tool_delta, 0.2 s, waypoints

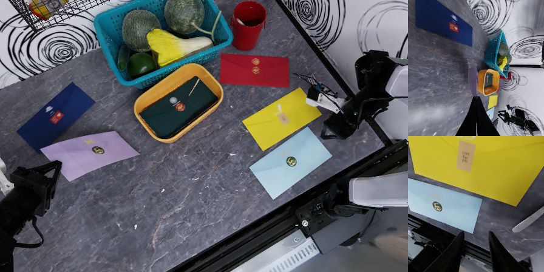R 347 685 227, -17 97 -15, 68 23 69, 41. L -319 561 104, 15 61 78, 40 -76 52, 2. Camera 743, 0 96 30, 100 0 0

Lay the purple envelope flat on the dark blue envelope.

R489485502508496499501 L581523527485501499498
